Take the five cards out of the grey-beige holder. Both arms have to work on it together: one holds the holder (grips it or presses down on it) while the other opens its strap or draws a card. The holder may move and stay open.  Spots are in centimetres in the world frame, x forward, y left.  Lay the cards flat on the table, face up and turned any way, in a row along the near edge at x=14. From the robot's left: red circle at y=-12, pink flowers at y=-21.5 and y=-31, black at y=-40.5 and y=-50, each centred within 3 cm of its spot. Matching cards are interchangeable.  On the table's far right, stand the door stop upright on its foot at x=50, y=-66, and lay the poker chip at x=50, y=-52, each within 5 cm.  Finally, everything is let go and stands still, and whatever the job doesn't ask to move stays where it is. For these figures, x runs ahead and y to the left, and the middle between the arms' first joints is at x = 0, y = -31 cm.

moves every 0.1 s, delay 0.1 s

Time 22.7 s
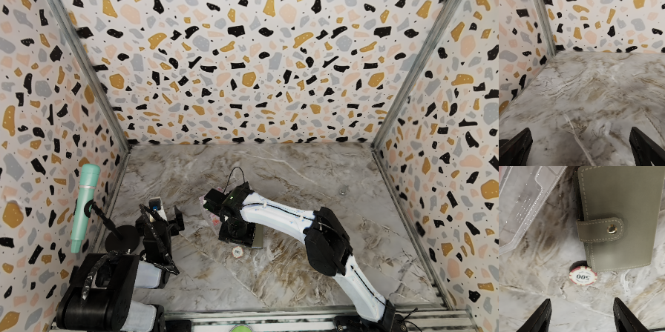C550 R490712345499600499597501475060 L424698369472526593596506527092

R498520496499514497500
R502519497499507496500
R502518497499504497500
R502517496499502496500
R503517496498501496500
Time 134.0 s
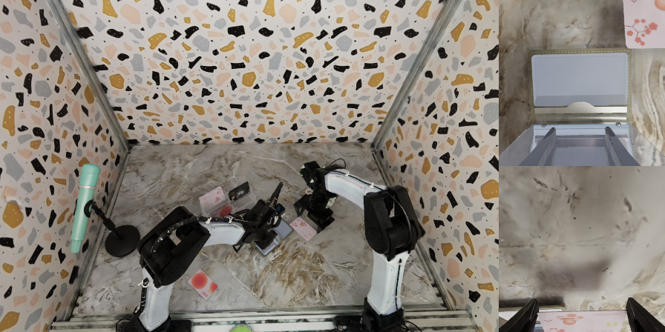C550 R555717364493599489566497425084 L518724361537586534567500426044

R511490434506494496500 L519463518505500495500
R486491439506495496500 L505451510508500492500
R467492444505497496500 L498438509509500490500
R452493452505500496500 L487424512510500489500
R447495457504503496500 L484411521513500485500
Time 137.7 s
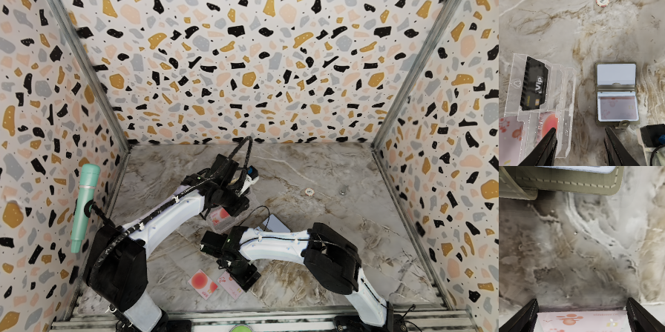C550 R491725323501600499573499431085 L493685368541584537566500425044

R500500500500500500505 L499502499
L499502499
L499502499
hold
R500492500
R500485500
R506475501
R513464501
R532459502
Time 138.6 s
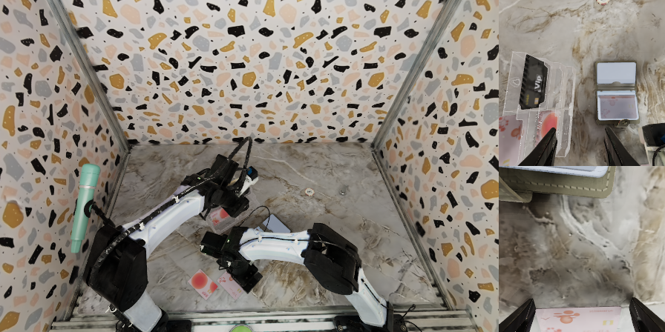C550 R493725322503600499573497432090 L493686368541584536567500425044

R550456504500501503500
R568465507
R571474510500501502500
R570483512501500503500 L498506486502499498500
R566487515501499504500 L496513473503499497500
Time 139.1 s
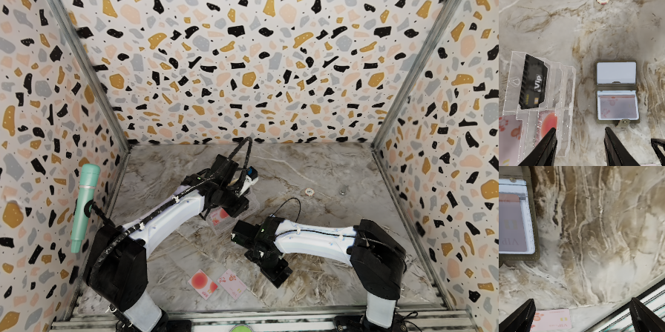C550 R517714323505600497570495428090 L493686368540584536567500425044

R554492530502498505500 L497520458506499494500
R543497543503498505500 L504514457512498490500
R510499557503496505500 L513515464516497487500
R484498564503495504500 L519518474517496486500
R462497565503495503500 L523517488516495486500
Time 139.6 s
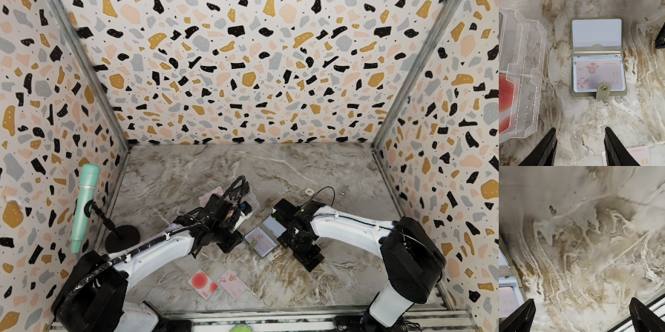C550 R538714337504600496565495424090 L490703346543583535565498424044

R455495561503496503500 L526512497515494486500
R463496545502497502500 L526503506515493486500
R471498533 L526501509514494487500
R481505519 L519495512511494489500
R485510511 L514488513509495491500
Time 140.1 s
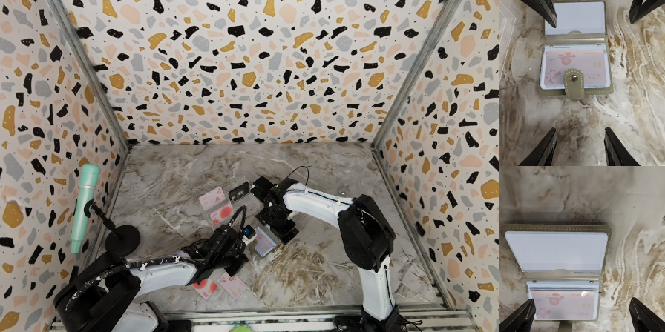C550 R521716357500600499568499427090 L495716338549577542566499424044

R489512506 L511482514508495492500
R488510506 L509484510507497494500
R488504507 L507487508505497496500
R489498508502500503500 L506489506505498497500
R490495508503500503500 L505491505504498497500
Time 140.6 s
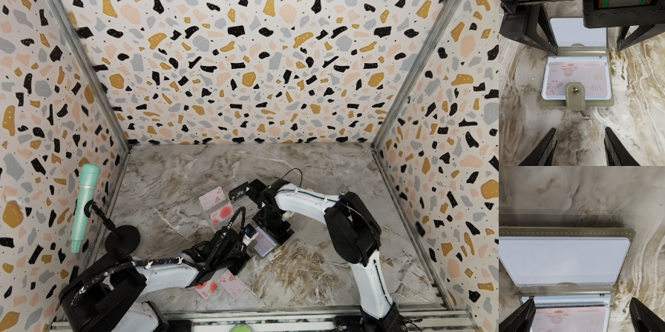C550 R520722357504600496568495427090 L497715340551572547568500426044

R491494508503500503500 L504492504503499498500
R492495508502500503500 L502494503
R492495508502500503500 L501496501
R493496506502500502500 L501496501
R496498503 L501497500
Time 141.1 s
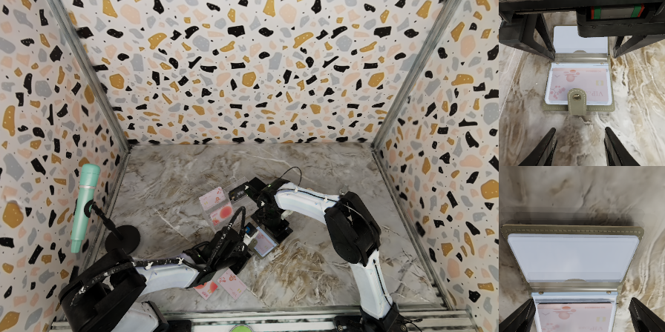C550 R518721359502600498568497427090 L498713341551570549569501427044

L501497500
hold
hold
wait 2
R496503498500501501500 L502506503
R493507497500502501500 L502513505
